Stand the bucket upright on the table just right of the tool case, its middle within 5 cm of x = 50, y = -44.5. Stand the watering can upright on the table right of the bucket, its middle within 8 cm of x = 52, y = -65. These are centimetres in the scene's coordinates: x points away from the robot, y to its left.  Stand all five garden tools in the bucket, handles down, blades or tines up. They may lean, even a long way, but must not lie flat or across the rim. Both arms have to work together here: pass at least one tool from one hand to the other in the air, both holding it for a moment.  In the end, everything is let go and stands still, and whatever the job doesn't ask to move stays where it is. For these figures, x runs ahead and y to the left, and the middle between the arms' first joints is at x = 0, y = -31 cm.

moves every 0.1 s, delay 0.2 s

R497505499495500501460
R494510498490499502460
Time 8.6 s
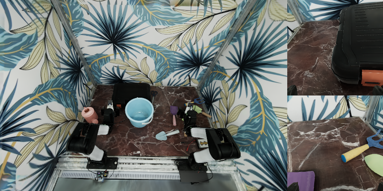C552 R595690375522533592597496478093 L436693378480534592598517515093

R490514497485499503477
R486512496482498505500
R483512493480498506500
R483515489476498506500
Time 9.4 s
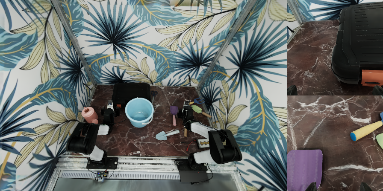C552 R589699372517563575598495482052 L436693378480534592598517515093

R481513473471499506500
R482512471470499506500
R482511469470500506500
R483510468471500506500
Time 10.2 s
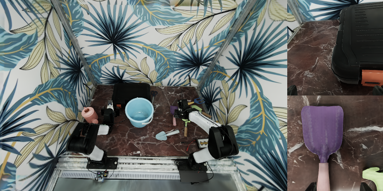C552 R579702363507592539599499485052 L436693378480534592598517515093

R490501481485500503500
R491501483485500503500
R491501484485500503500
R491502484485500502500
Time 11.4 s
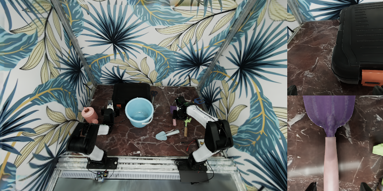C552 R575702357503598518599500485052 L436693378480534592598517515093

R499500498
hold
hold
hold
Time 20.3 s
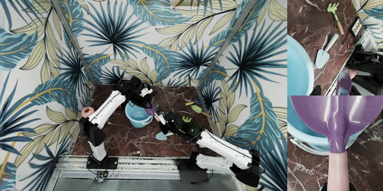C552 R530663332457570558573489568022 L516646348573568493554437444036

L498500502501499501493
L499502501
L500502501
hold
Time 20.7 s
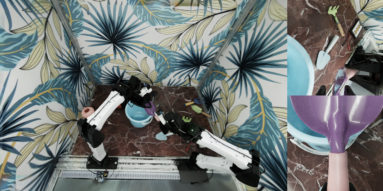C552 R530663332457570558573489568022 L515645348573568496555438443024

L500501500500500500476
L500501500500500500476
L500501500499500500493
hold
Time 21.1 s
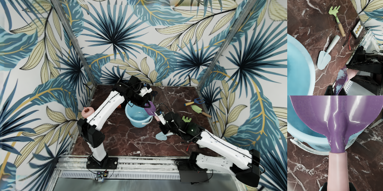C552 R530663332457570557573489568022 L515645348573568496555439443004

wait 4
R500500500500500499532
R500500500500500499532
R500501501500500499525
R501504500
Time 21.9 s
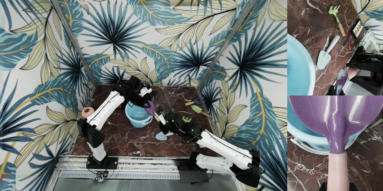C552 R529662332456569558573489568051 L515645348573568496555438443004

R501506500
R501506500
R501505500
R506498493
R511490487
R519480480499501499500
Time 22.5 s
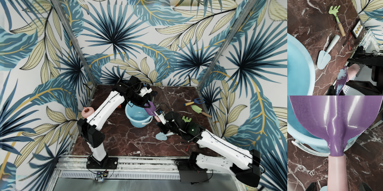C552 R529662332457569557573489568052 L515645348573569496555438443004

R525469475499503501500
R523474480499504501500
R531492488494510499500 L493494505503499501497
R540510496489515497500 L486488509506497502497
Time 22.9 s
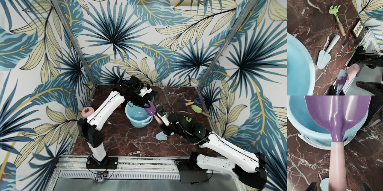C552 R534654325456568558573490568052 L515645348572569496555438444004

R544522503486520497500 L475481514511495505497
R544526506485521499500 L466479518514493507497
R528522500488514500500 L472484513511494506497
R524526498488512499500 L470484512512494507497
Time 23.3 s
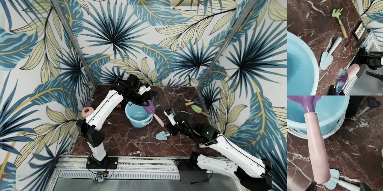C552 R547657328469575559585494552052 L509641353570571505560444442004

R522527498488512500500 L466481512514494508497
R523526500488513500500 L466478512515494508497
R526529500487515500500 L463479515517494511497
R527532501486516500500 L461482515517494514497
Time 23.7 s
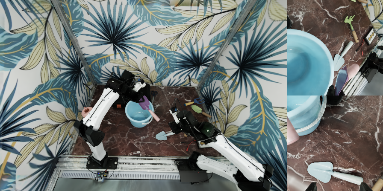C552 R554663330477580556591497542052 L502638357566574515566453442004

R521528499488512500500 L469486510514495511497
R521531498487513500500 L473499513512496514497
R523531499487514501500 L477512514511496518497
R519527498488512501500 L482510512509497516497
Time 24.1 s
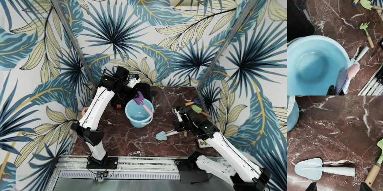C552 R563670332487585551597500526052 L494635362555579528574469441004

R521529499488513501500 L484519514508498518497
R522530499488514501500 L487526517508498520497
R519527498489512501500 L492525515506499517497
R520529499489513501500 L494529517506500518497
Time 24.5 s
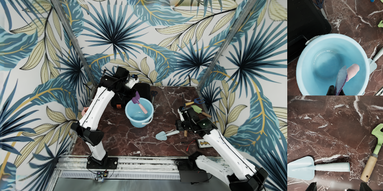C552 R570677333494590544599501512052 L489639365543584534579483442004

R521529500489515502500 L493531520507499519497
R518526499491513502500 L494526517506499516497
R520528499490514502500 L495525516506500516497
R521528499491514503500 L495523516506500515497
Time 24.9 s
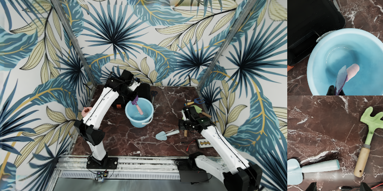C552 R579685334501594535600500496052 L488649368529589536581497442004

R518526499491513503500 L496519513505500513497
R516525497491512502500 L497513510504500509497
R513522497493510503500 L497506508504500506497
R513522496493510503500 L497503505504500504497
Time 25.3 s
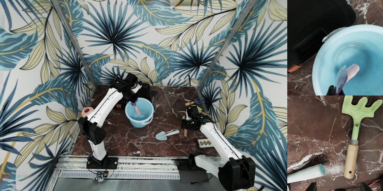C552 R586692335505596527598500482052 L488654371519591538581507442004

R512521495493510502500 L498502504503500503497
R508518495494508502500 L499502503502500503497
R505515495495506502500 L499501502503501502497
R505514494495506502500 L499501502502501502497
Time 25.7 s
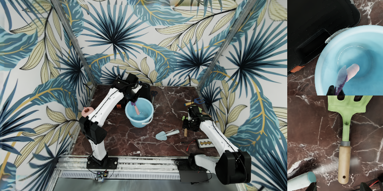C552 R590697335507597522596499473052 L487655372518590539581509442004

R504513493495505502500
R505514493495505502500 L499496501
R504514492495505503500 L500496500
R503513492495505503500 L500496500
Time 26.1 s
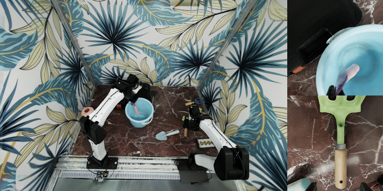C552 R592699335508598520595499469052 L487656373516590540580511441004

R500511492495504503500 L501496500
R499508492496502502500 L500497500
R498507492496502502500 L500497500
R498506492497502502500 L500497500
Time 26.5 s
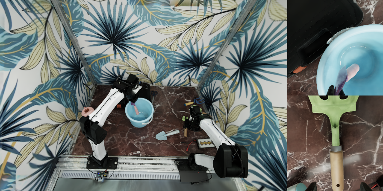C552 R594700335508598518594499466052 L487656373516590540580511441004

R498506492497502502500 L500497500
R498506492497501502500 L500497500
R498506493497501502500 L500497500
R499504494 L500497500
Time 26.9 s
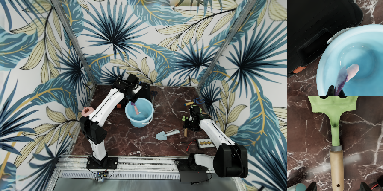C552 R593701335507598517594499466052 L487656373516590540580511441004

R499502496 L500497499
R499501497 L500498499
R500501498
R500500498
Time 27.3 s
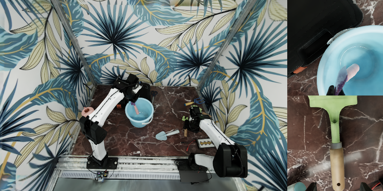C552 R593702334506598516594500465052 L487655373516590540580512441004

hold
hold
hold
hold
hold
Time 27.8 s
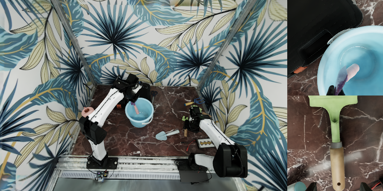C552 R593702334506599516594500465052 L487655373517590541580512441004

hold
R502514499500497500500 L499515503499501502497
R503528496500495500500 L497528506499502503497
R503536498500495500500 L497538506499502504497
R502533507502495500500 L497540506499502503497
R501524516505496500500 L499532506
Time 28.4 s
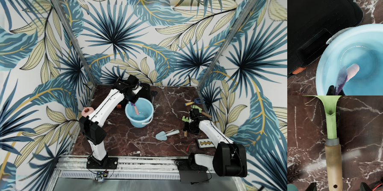C552 R594711329505599510594498467052 L487663372515591538579512440004

R501520518507497500500 L499525507503501500497
R501511516506498500500 L500519507504501500497
R501504513506498500500 L499516507503500500497
R500502512505499499492 L499511506
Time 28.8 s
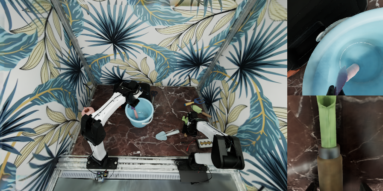C552 R594717330505599511595499468052 L487671372515592537578512438004

R500502509504499499492 L498507505
R501502507503499499495 L497504503
R502502505 L496505502
R502502505 L496505501
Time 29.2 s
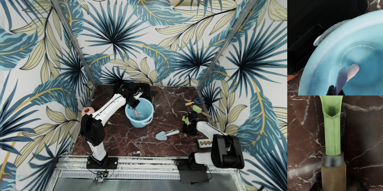C552 R594717332504599513595500469044 L488673374516591539578513439004

R501502505 L496505500
R501502505502499499460 L497503500500500501520
R501502504502499499460 L497502500500500501520
R502502502501500499478 L498500501500500500514
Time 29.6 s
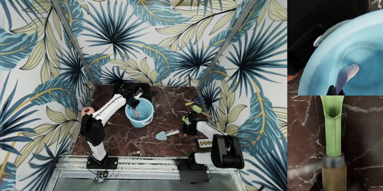C552 R594717333504599515595501469023 L487674374515591539578513439007

R502502501500500499479
R501502501500500499479
R501502501500499499479
R501490501 L500489499
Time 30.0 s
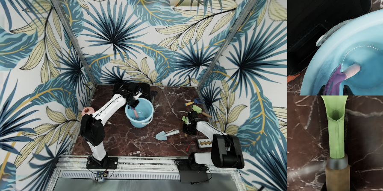C552 R594717333504599515595501469022 L487674374515591540578514439021

R501478501501499498490 L499478500
R495462505504496496490 L499460499499499498500
R489447510508493493490 L499450498497497497500
R479444514512489490490 L502462490492494493500
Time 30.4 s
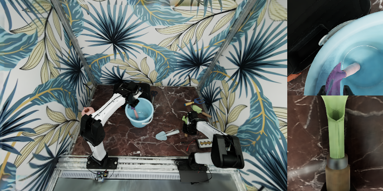C552 R594715333505599514595500470022 L486667375516590542578515439021

R475450513513487488490 L505480482485490489500
R484466505509492490490 L505504480482491491500
R485468505510493490490 L508509479481490489540
R483463509513493489490 L512506480481488487540
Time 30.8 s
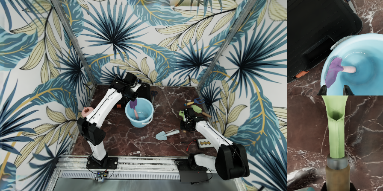C552 R585702337511596527599492487022 L487652372522589541583505445031

R484464510513493491490 L512503485485490488540
R481460512516493491490 L514499485485489487532
R480459511517492490490 L515499483483488486522
R482463510515494492490 L514500486485489488507
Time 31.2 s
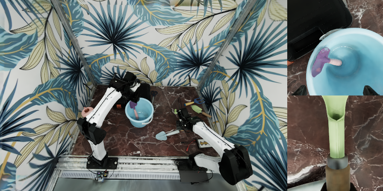C552 R578696339516591538599483498022 L489650368528590533588490453089

R481459511517493493490 L516499486484489487500
R480457511518493492490 L517499484483488486500
R482460509517494493490 L516500486485490488500
R479458509518493493490 L517498485484489487500
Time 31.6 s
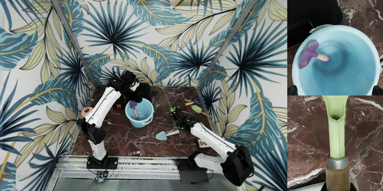C552 R569689341518585550596474509022 L492647364536589527590475464092

R478457509519493492490 L519495484483488486500
R479460508517494494490 L517494486485490488500
R477459508518494493490 L518493486484490487500
R475459508519493492490 L519494485482489487500
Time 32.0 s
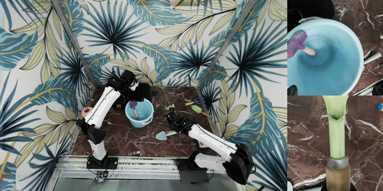C552 R561682342518576562592465517022 L495644361543587523589462477092

R476462506517494493490 L518497487484491489500
R474460506518493493490 L520496486483491488500
R472458506519493493490 L522497486481491488500
R473461505518493494490 L521496487483492488500
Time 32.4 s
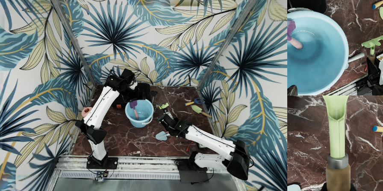C552 R553677342517569571587456522022 L497641358550585519587452489092

R472462503518494494490 L522496488483492489500
R475463503517495495490 L521499489483493490500
R475464502516495496490 L521498489484494491500
R480466502514496497490 L519500491486495492500
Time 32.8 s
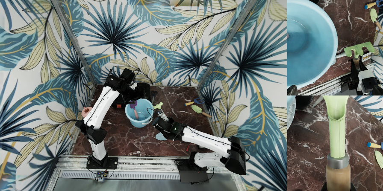C552 R543672341515558580579445526022 L501638355557581515582442503092

R484469502513498498490 L517502493487496494500
R486471501512499499490 L516503495488497495500
R488473501511499500490 L515504496490498495500
R490474501510499501490 L514504496490499496500
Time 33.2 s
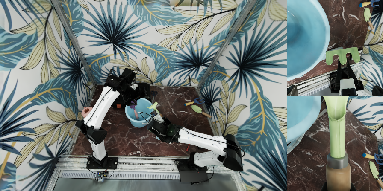C552 R537668341513551585574438526022 L503636354561578511577438513092

R491474501509500501490 L514505496491499496500
R490475501509500501490 L514505496491499497500
R490475501509500501490 L514505496492499497500
R492476501508500502490 L513505497492500497500
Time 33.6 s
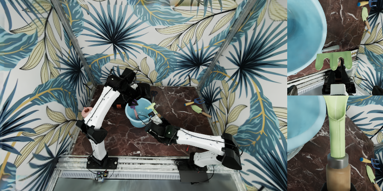C552 R534667340512548587572435526022 L505635353563577510575437517092

R495477501507501503490 L512506499493500497500
R497478502506501504490 L511506499494501498500
R498479502506501504490 L510506500495501498500
R498479502506501504490 L510507500495501499500
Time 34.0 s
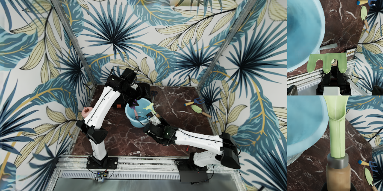C552 R533666340511546588570434525022 L506635352564576508574436520092

R498480502506501504490 L508506500496501499500
R499481501505501504490 L506503500
R500485501504501503490 L503499499
R501490500502501502490 L501497499
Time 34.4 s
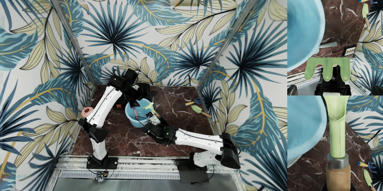C552 R532663341511543590572434523022 L508637352564577505574436522092

R502494500 L500498500
R501498499
R502501499
R501502499
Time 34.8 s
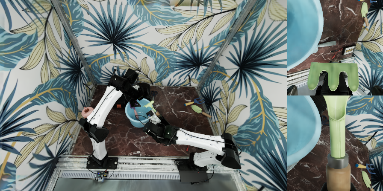C552 R532661341511541591573435521022 L508637352565576505574436522092

R501502499
R501502499
hold
hold
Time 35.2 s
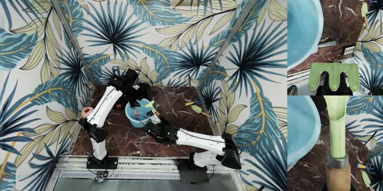C552 R532661341511541590573434521022 L508637352565576505574436522092

hold
hold
L506509502501501498500
L514519504502501497500
L518524504502501497500
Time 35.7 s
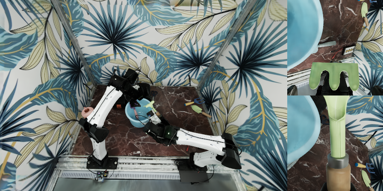C552 R532661341511541590573434521022 L509639353565576504574436522092

L521518502503501496500
L519507503505500495500
L515503502505499496500
L509498501504498497500
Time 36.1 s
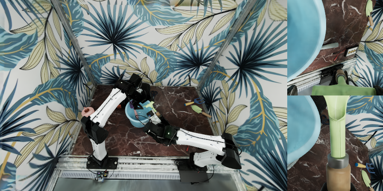C552 R532661341511541590573434521022 L514648353565576502574436521092

L503495501503498498500
L499494500503498499493
L497495499502498500493
L497495498
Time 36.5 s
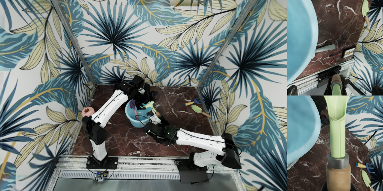C552 R532661341511541590573434521022 L517648354567574504572433520088

L496496497
L497496497
L498498498
L500501499500500500460
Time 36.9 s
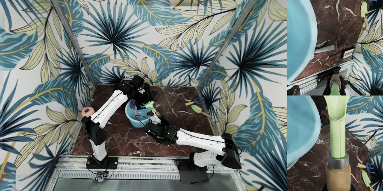C552 R532661341511541590573434521022 L516647354568574506571433520086

L500503500500500500460
L501502500500501500460
L501502500500501500460
L501502501500501500460
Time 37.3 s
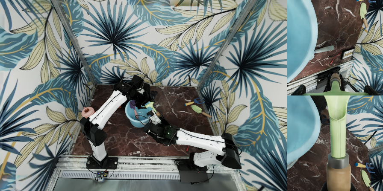C552 R533661340512542590572434521022 L516647353567574506571433520071

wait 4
R499501501500500500531
R499501501500500500531
R499501500500500500526
hold
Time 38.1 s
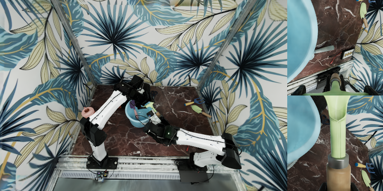C552 R532661341511541590573435521051 L516647353567574506572433519071

R501502500
R501502500
R501502500
R500497489
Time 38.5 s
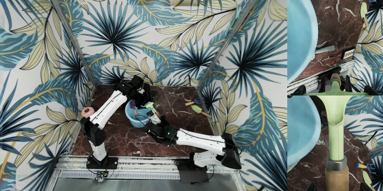C552 R532661341511541590573435521052 L516647354567574506572433519071

R499492478
R499487466498499498500
R503486461497500497500
R510490468498501495500
